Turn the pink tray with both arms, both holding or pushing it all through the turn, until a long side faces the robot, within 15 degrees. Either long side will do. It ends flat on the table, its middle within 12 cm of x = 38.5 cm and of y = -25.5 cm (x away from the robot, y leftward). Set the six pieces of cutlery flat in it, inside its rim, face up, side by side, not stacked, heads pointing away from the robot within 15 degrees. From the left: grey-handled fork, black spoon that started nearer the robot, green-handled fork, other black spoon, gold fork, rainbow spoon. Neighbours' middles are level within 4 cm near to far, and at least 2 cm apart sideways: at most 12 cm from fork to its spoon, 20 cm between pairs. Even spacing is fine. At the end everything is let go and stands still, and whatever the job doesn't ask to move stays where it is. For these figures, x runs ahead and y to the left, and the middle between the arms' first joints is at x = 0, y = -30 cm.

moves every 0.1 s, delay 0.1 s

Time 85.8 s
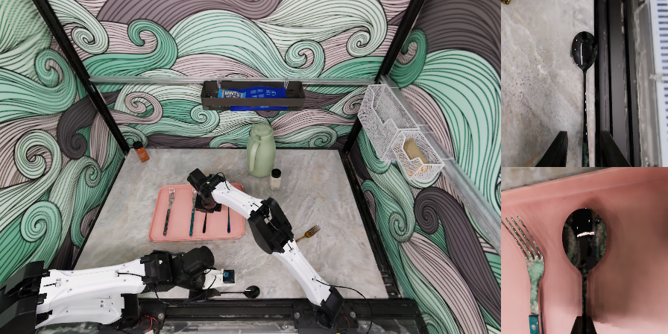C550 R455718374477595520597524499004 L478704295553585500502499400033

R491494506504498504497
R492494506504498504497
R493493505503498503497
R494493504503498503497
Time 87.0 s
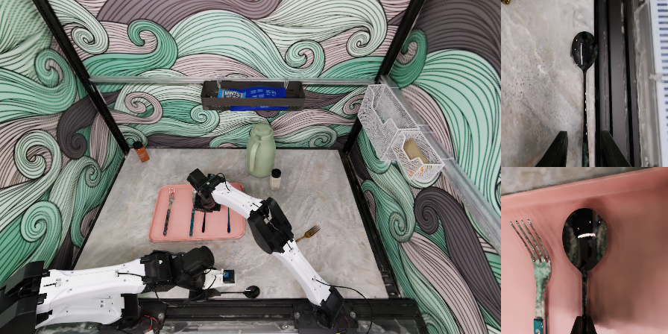C550 R453718375474594522597526502004 L478704295553585500502499400033

R498495502
R499496501
R499497501
hold
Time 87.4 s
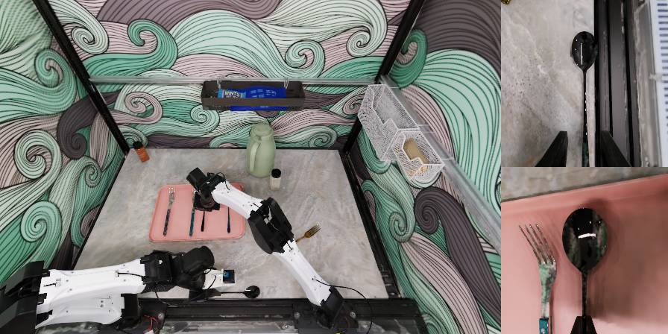C550 R453717376473594523596527502004 L478704295553585500502499400033

hold
R501490494500501500530 L502503500500500500487
R501479488500501500530 L504505500500500500487
R502469482500501500521 L506508501500499500493
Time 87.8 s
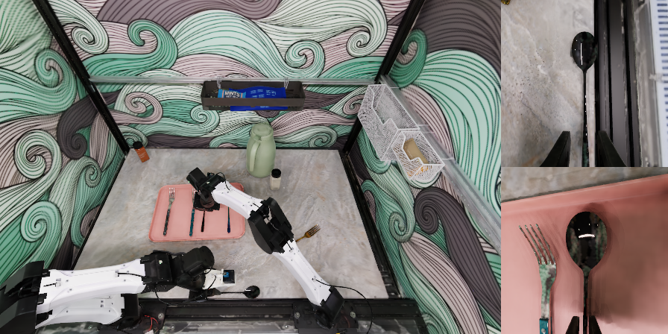C550 R453717376473594523596527502021 L479704295553585500501499400024

R504460477 L508511501
R509458470500503498500 L509512502
R514461465500505497500 L510512502
R527474465500509494500 L510510502
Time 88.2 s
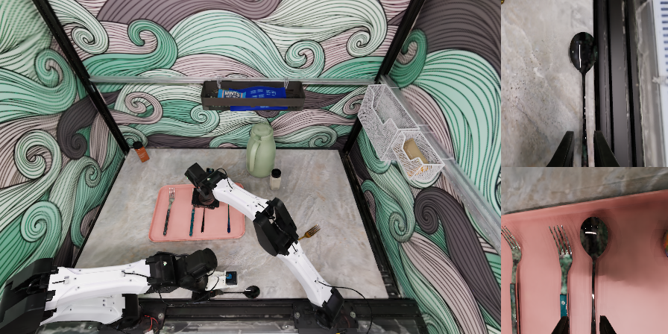C550 R453705372471592525595530502032 L480707295553585500501499400021

R538485468501514493500 L509510502
R542492475502516493500 L508509502
R543497481504518494500 L507509502
R541498486506519495500 L507510501
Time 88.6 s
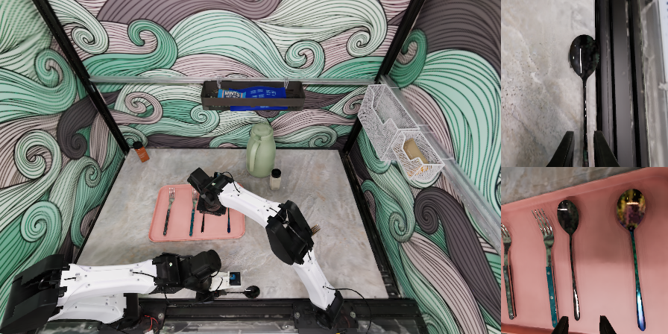C550 R464699363479594527597524492032 L483709295553585500501499400021

R539500488507518495500 L506510501
R540500488507518495500 L506510501
R542501488507519494500 L506510502
R541501488507518494500 L506510501500498500500
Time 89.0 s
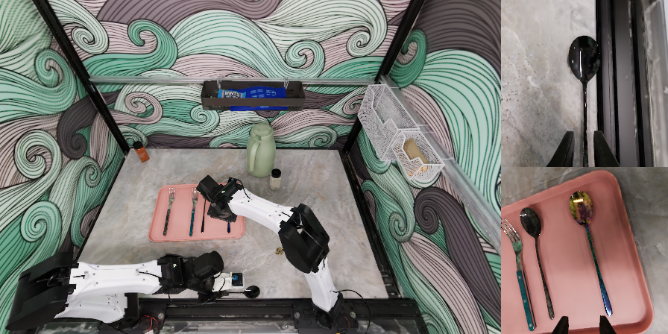C550 R477700359489594533596519478032 L484711295553585500501500400021

R543501488507519493500 L505510501
R545502487507519493500 L505510501
R545502486506519493500 L505509502
R547503486506519492500 L504510502
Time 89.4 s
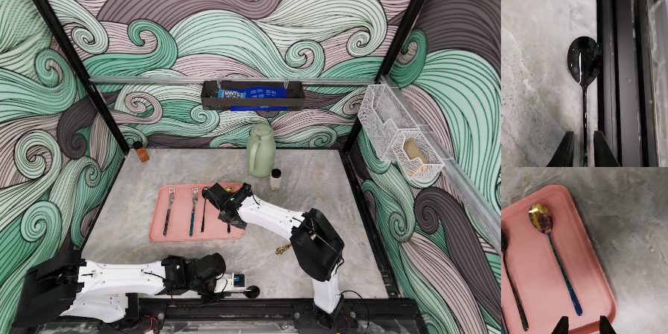C550 R489701355500592538592516463032 L486713295554584501502500400021

R549502486506519492500 L502509501
R550504485505519491500 L502508501
R553504485504519490500 L501507501
R555504484504519489500 L501507501
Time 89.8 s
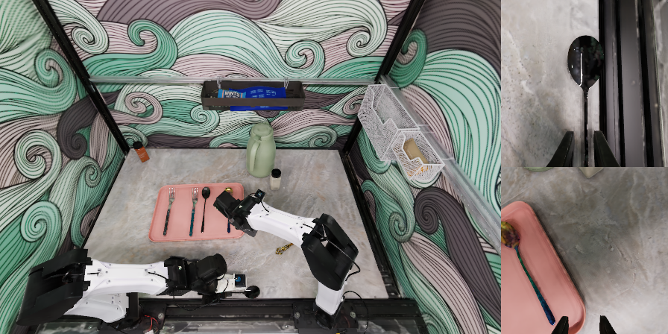C550 R501701352510591541585514450032 L486715296554584501502500400021

R556504484503519489500 L501507500
R559504483502520488500 L500507500
R559504483502520488500 L500507500
R559504482502519487500 L500507501
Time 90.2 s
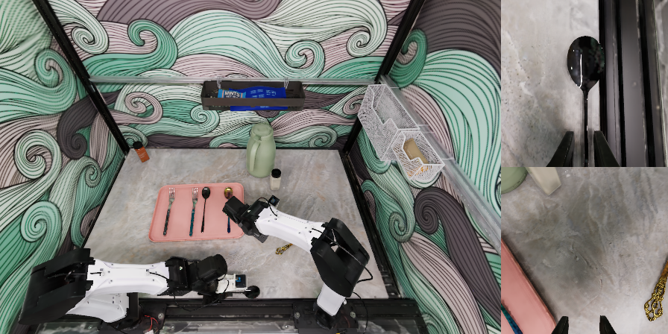C550 R514702348521589541577511437032 L487715296554584501502500400021

R560504480501519487500 L500508501
R556503481501517487500 L500507500
R552502482501516488500 L499507500
R544501484500513489500 L499506500
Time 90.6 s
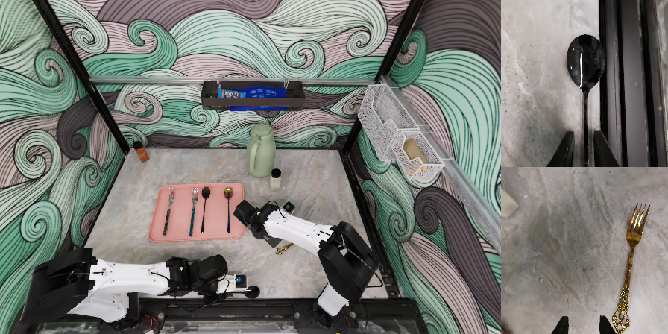C550 R527704345533587537566507425032 L487716296554584501502500400021

R539501485500511489500 L499506501
R535500486499509490500 L499507501
R532501486499507490500 L499507501
R530500487499506490500 L499507500
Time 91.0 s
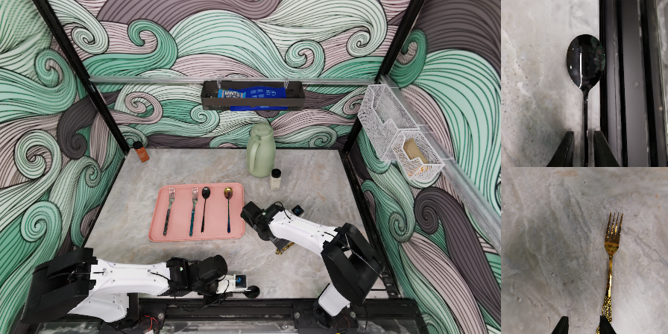C550 R535705343540585534558505419032 L487717296554584501502500400021

R526499488499505491500 L499506501
R525499488499505491500 L499506501
R525499488499505491500 L499508501
R526500487498505491500 L499509500
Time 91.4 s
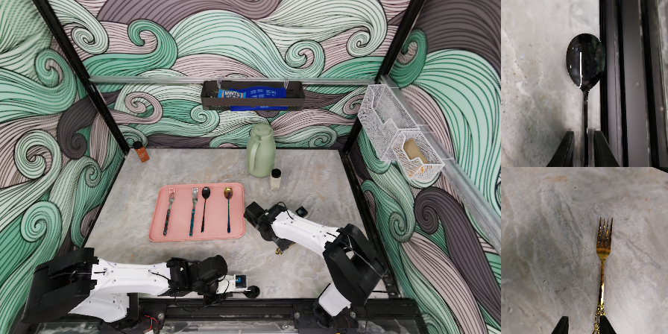C550 R538705342542585533555505417032 L487717296554584501502500400021

R526500487498505491500 L499508500
R523499488498504491500 L500504501
R520499489498502491500 L501503501
R518499490498502492500 L500503501
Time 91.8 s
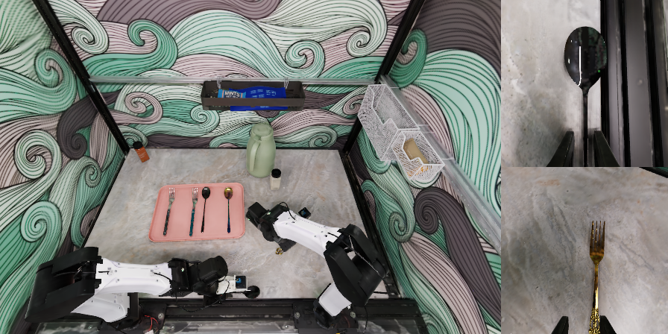C550 R540705341544584531553504415032 L487718295554584501502500400021

R518499490498502492500 L500503501
R517499490498502492500 L499502501
R517499489498501492500
R514499491499501493500
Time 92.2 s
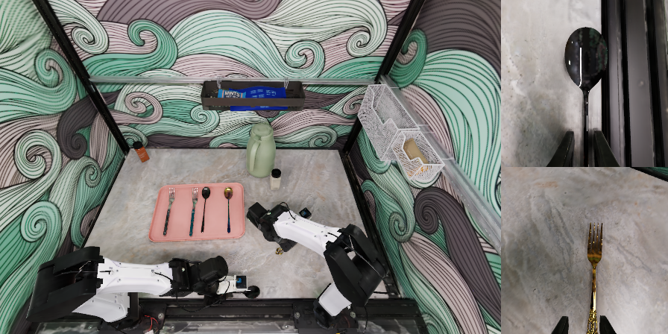C550 R542705341546583530552502415032 L487719296554584501503500400021

R510498494499501495500
R505498498
hold
hold
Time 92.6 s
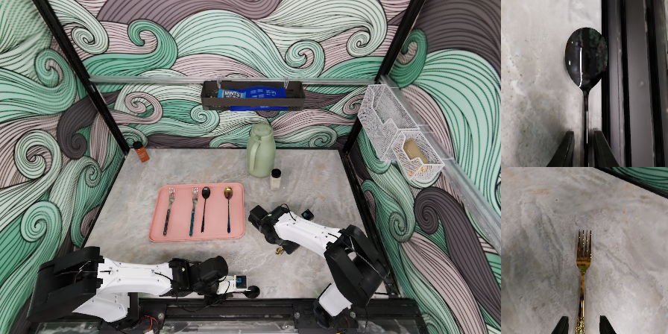C550 R545705339551581529551499414032 L487719296554584501503500400021

hold
hold
hold
R498501500
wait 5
L499501499499500501480
L499501499499499501480
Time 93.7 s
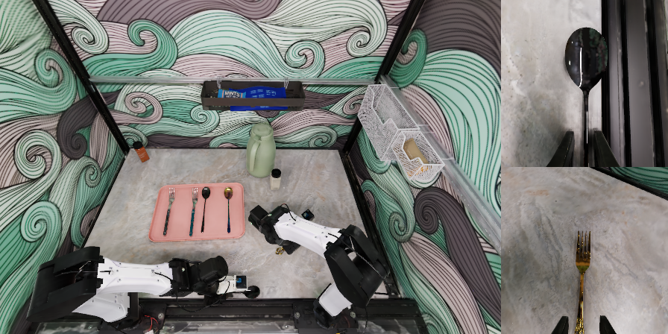C550 R545704339551581529551499414032 L487719296554584501503500400014

L499501498499500501493
L499501499
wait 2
L499489499
L499478499
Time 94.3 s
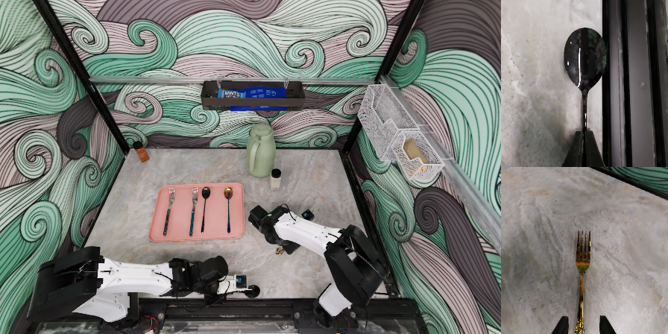C550 R545704339551581529551499414032 L487719296554584502503500400004

L499465499
L501454501500499499497
L501445510502495496497
L496444518502491495497
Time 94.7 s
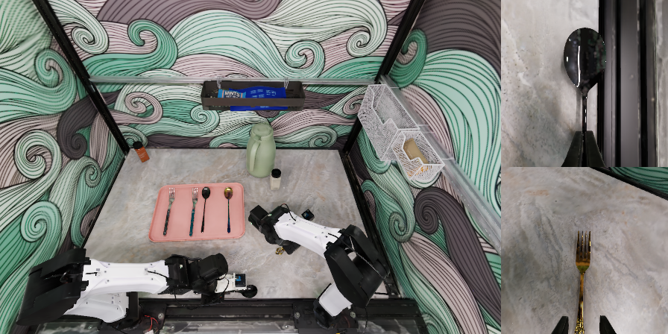C550 R545704339551581529551499414032 L485712295550587500504498400004

L485457528502485496497
L479468536502480497497
L484479530502484498497
L485483531503483497497
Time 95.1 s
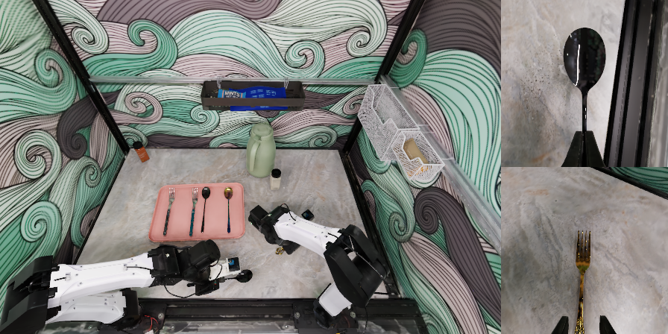C550 R545705339551581529551499414032 L479703302549587507519497402004

L485484534504482496497
L489482532505484494497
L487483534505483494497
L484487535505482495497
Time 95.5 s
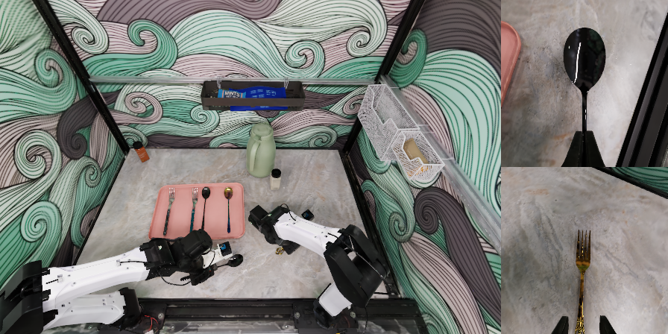C550 R545705339551581529551499414032 L473702311545588516537498407004

L486488530505485495497
L484489532505483496497
L482489534505482496497
L485488531505484496497
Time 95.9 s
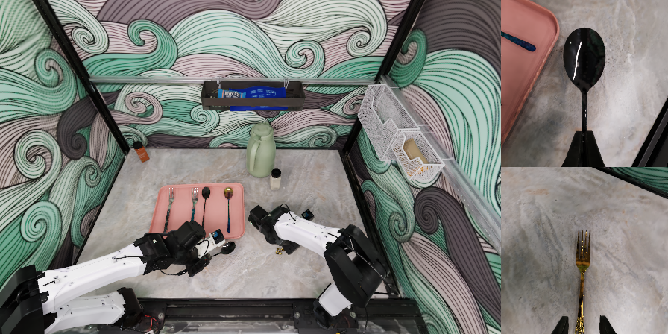C550 R545705339551581529551499414032 L467702319542588524553498415004

L484488533505483496497
L483488536506482496497
L486488532506485496497
L484488536506483496497
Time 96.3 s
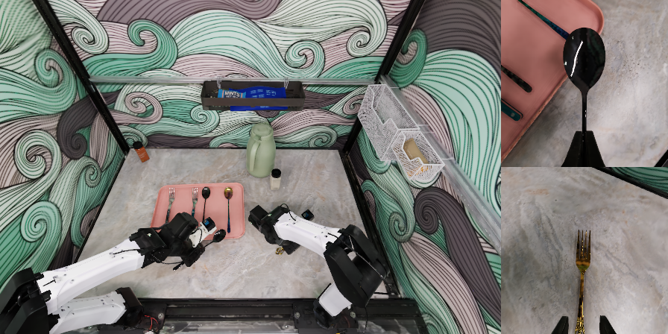C550 R545705339551581529551499414032 L460702327536588531568498427004

L484487539507482496497
L488486537507484496497
L487483542509483496497
L487480546510482496497
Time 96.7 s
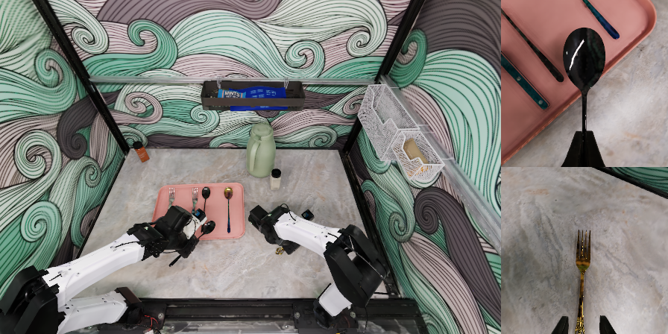C550 R545705339551581529551499414032 L452704334528590534580498440004

L490478544511484495497
L488478546511483496497
L486478548511481496497
L488478544510484497497
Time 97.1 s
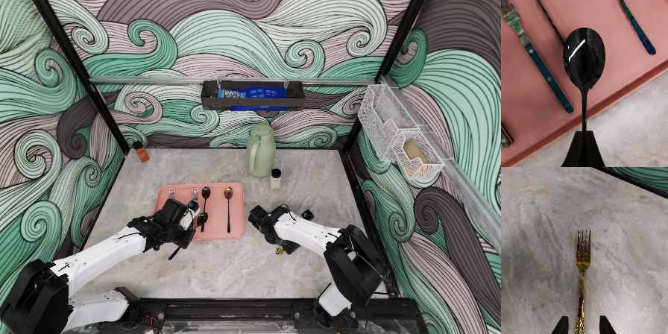C550 R545705339551581529551499414032 L446704342521590539589498455004

L486478547511482497497
L483479548511481497497
L486479544511483497497
L483480546511482498497
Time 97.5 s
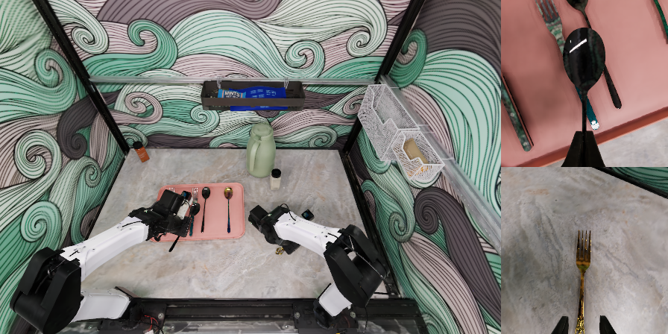C550 R545705339551581529551499414032 L440704351513590542596499472004

L481480548511480498497
L484480545511483499497
L482489544511483499497
L483497542511484499497
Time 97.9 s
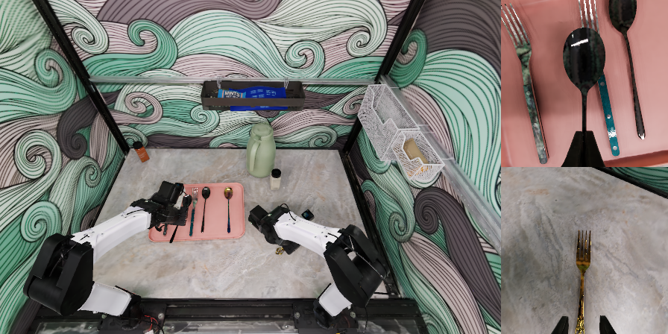C550 R545705339551581529551499414032 L434705360505590544599500489004

L483501542511484499497
L488502537511487499497
L495499532513492499497
L499496528513495499497
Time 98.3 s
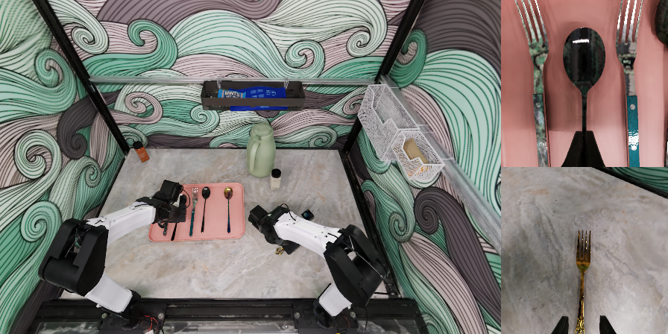C550 R545705339551581529551499414032 L430712365498590543600501503004

L499497524512497499497
L498498518510498500497
L497499516509498500497
L497497515508498500497
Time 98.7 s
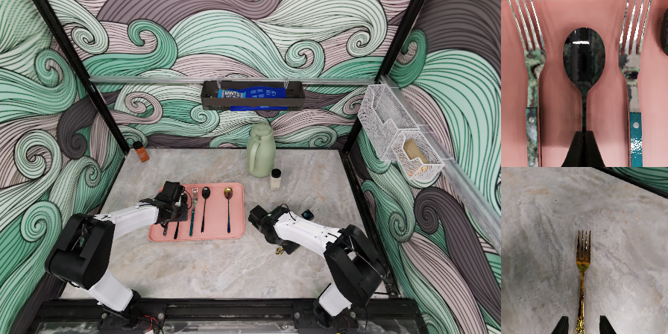C550 R545705339551581529551499414032 L430715368498589546600500505004

L498497515508498500497
L498497515508498500497
L498498514508499500497
L497498513507499500497
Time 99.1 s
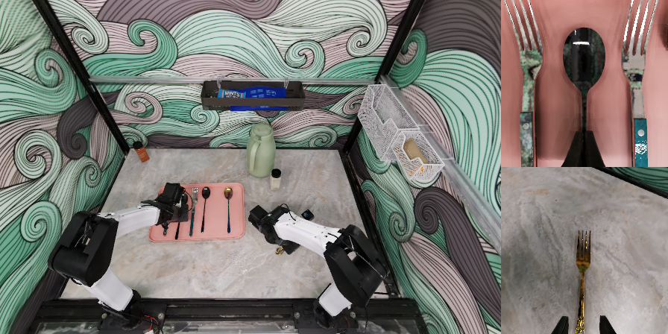C550 R545705339551581529551499414032 L430717369498588548600500505004

L497498510506499501497
L497497508505499501497
L497497507504499501497
L497497506504499501497
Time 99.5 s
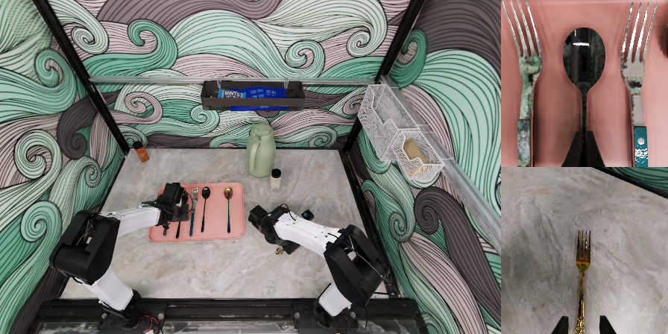C550 R545705339551581529551499414032 L430718370498587550600499506004

L497496506504499501497
L497496506504499501497
L497496506503499501497
L497496505
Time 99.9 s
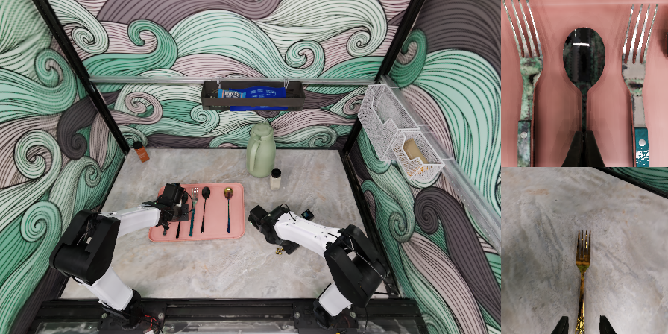C550 R545705339551581529551499414032 L430718370497586551600500506004

L498496505
L499496504
L501497504
L501497503
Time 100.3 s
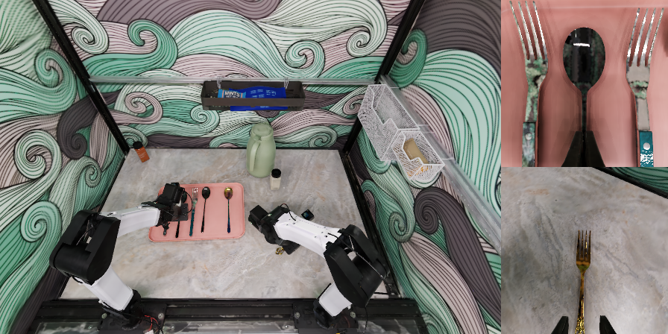C550 R545705339551581529551499414032 L429718371496586551600500507004

L501497502
L501498502
L501498501
L501498501
L501498501
L501498501
L501498501
L501498501
L501498501
L501498501
L501498501
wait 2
R503504502 L501488501501501500530
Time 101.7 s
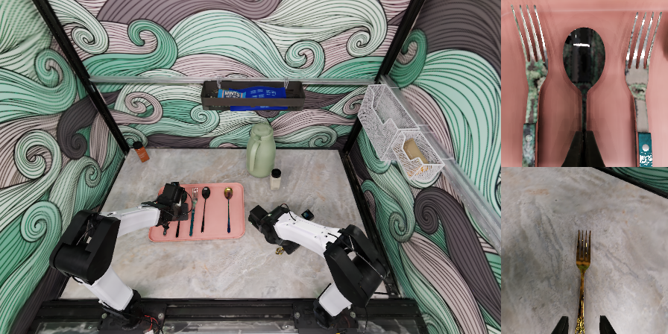C550 R545705339551581529551499414032 L429717371496585552600500507004

R505508504 L501476501501501500530
R508513506500501500500 L500465500500501500521
R511517507 L499459498
R513520506499501499500 L493461491497501499500
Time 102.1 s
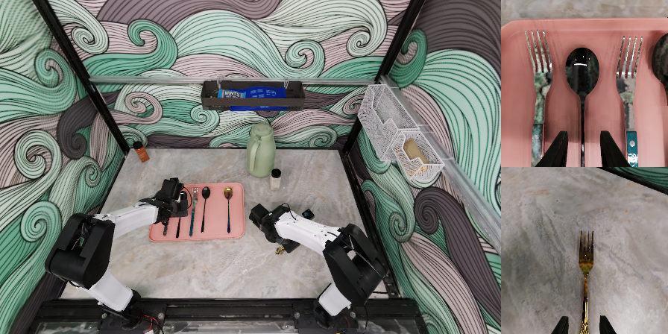C550 R545706341550581529549500413032 L429710373497584555600499507033

R512520506499501499500 L486466485495501498500
R510519505 L475475477492502495500
R508518504 L469481473491503492500
R507516503500499499500 L470487472491504491500
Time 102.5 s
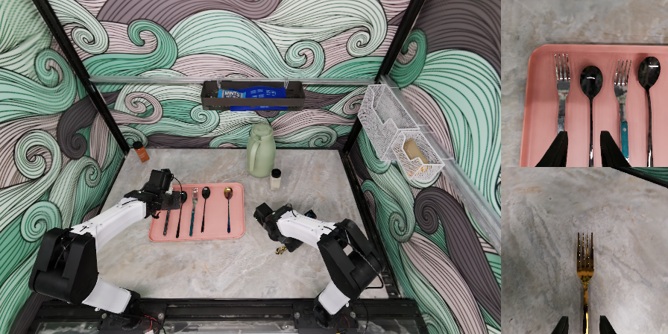C550 R548711343551582527547500412032 L424697372499583555600496508033

R507514502 L472493471491506489500
R507513502 L474496470491508487500
R506512501 L474498470491509486500
R506510500 L475498470492510486500
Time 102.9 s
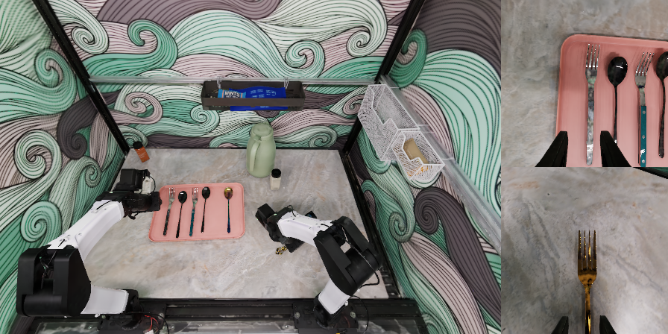C550 R549715344551582527547501412032 L410694366505586550599488511033

R505508499 L481497472493511486500
R506507498 L486495476495511487500
R506506497499500498500 L493494480496510488500
R506507496 L497496483496510489500
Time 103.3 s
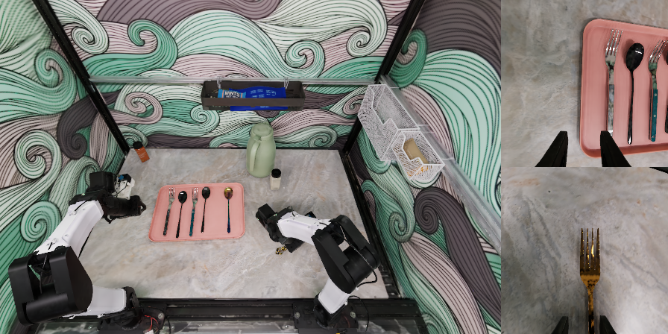C550 R549716345550582528547501412032 L398692359515588546597478509033

R506507496 L500499485496509490500
R506506496 L501502486496507491500
R506506496 L502503487496506491500
R506505496 L504502490496505492500
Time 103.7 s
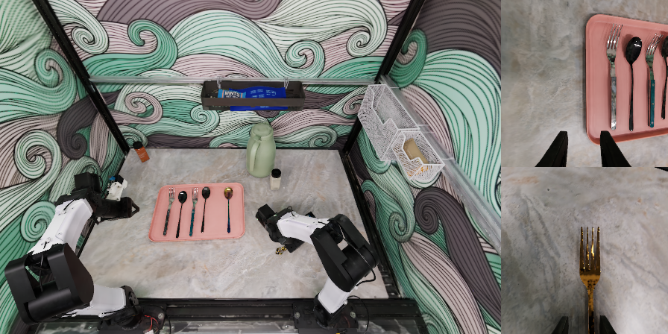C550 R549717345550582528547501412032 L395691356522587544596473505033

R506507496 L503501492497505493500
R506508496 L503501492497504493500
R506509496 L502501491497504492500
R506509496 L501501491497503492500
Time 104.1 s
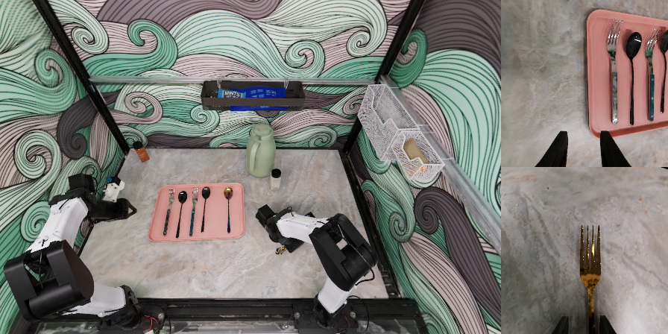C550 R549718345550582528547501412032 L393691355525587542596471504033

R506507496 L504501493497503493500
R506505496 L508501494498503494500
R506504496 L510501495498503494500
R506504496 L509501496498502494500
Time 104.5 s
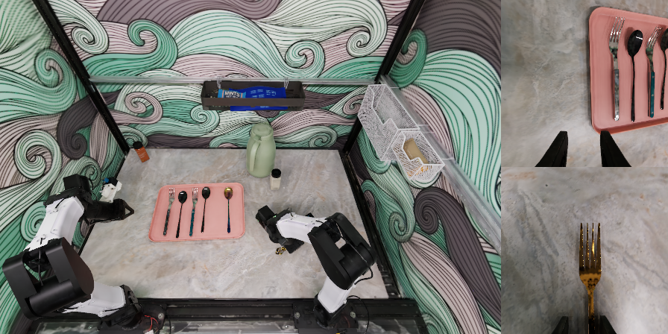C550 R549719344550582528547501412032 L391691354526587542595470503033

R506504496 L509502496498502494500
R505503497 L508501496498502494500
R504503497 L507501497498502495500
R503503497 L504501498499501497500
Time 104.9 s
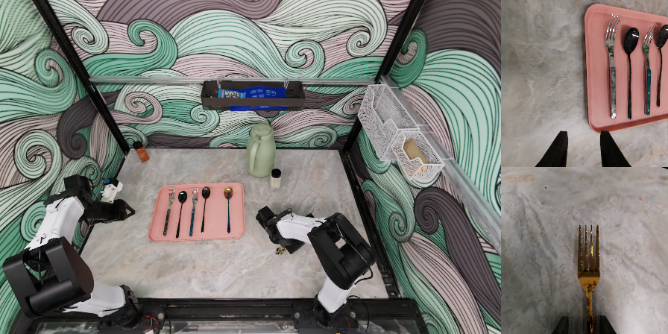C550 R550719344552581528547501412032 L393691353530587540594467502033

R502503497 L502500499
R501503497
R501503497
R501503497
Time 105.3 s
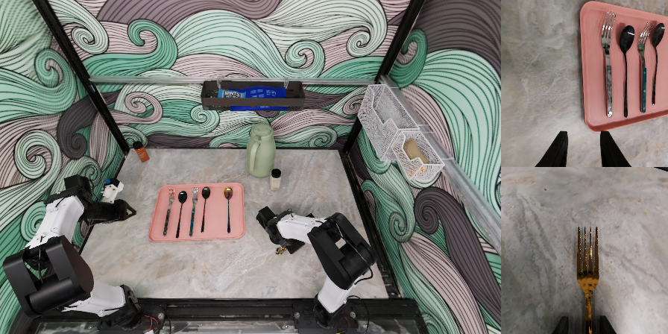C550 R551719344552580528547501412032 L394691353532586540594465502033

R501503497
R500503497
R500503496
R500503496
R500503496498500501468
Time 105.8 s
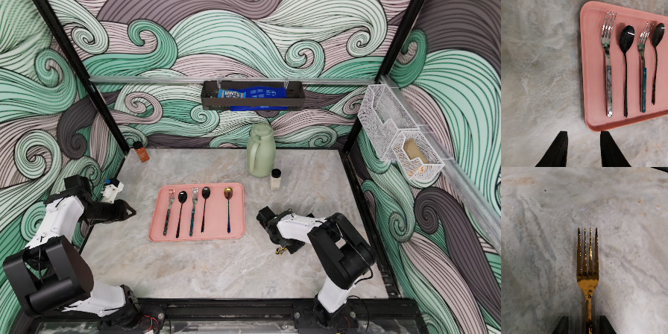C550 R551719345552580529547501412032 L394691353532586540594465502033

R500503496498500501468
R499502496497500501486
R499502496497500501495
R499502496497500501495
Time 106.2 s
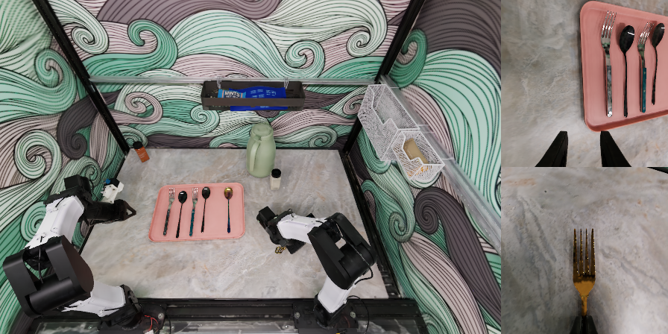C550 R551719345553580529547501412006 L394691353532586540594465502033

R499502496497500501495
R499490496
R499479496497500501495
R498467496
R495455501
R487448508502496502495
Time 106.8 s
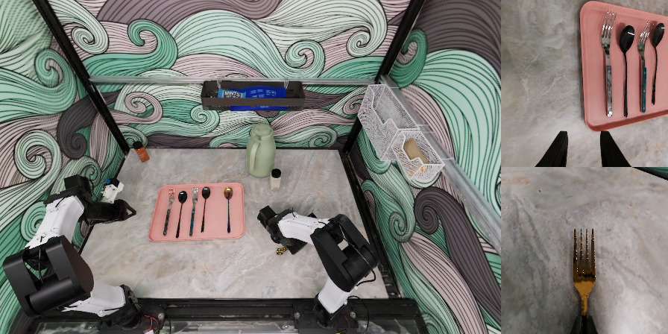C550 R551716343553581525546497411006 L394691353532586540594465502033

R481446509502493501495
R472457511501488500495
R463468513501484499495
R459477514501483499495
